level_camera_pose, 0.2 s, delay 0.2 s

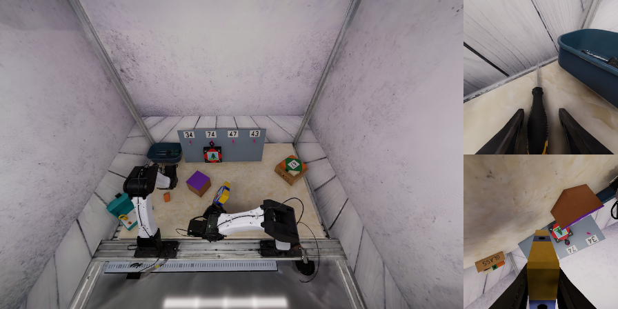R -80 758 317, -1 52 85, -82 -49 29, 30. L -502 870 581, -77 40 50, 55 0 84, 50. Camera 893, 0 75 66, 100 0 0
R480689329499552585418451529030 L374718395423540550555500584050

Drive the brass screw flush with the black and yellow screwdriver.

R480689329499552585418451529000 L374719394423540550555501583050
